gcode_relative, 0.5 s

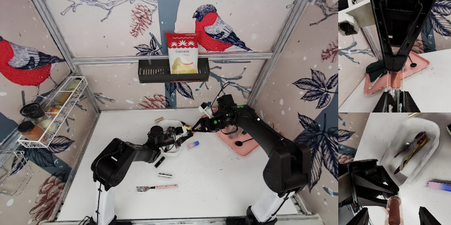R 381 -114 212, 17 73 -66, 42 -66 -62, 60. L 380 -76 180, 28 -96 0, -91 -26 -33, 20. Camera -79 30 817, 70 0 -72, -2 -100 -2

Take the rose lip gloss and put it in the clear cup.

T1 G91 G1 X-0.2 Y0.7 Z-0.7 A-0.2 B0.0 C0.0 S18.7
T2 G91 G1 X0.0 Y0.0 Z0.0 A0.0 B0.0 C0.0 S5.8
